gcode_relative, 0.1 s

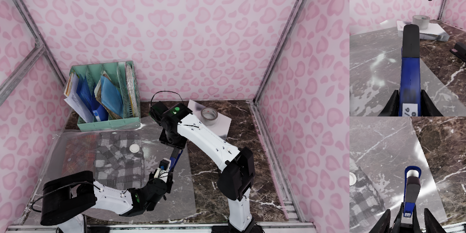R 306 -58 195, 22 -1 -98, -33 -94 -6, 46. L 243 -31 87, 86 -38 -34, -42 -91 -3, 32. Camera -125 -60 889, 64 0 -77, -1 -100 -1

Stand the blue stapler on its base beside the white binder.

T1 G91 G1 X0.0 Y2.3 Z0.0 A0.1 B-0.1 C-0.3 S45.7
T2 G91 G1 X0.0 Y0.0 Z0.0 A0.0 B0.0 C0.0 S0.0
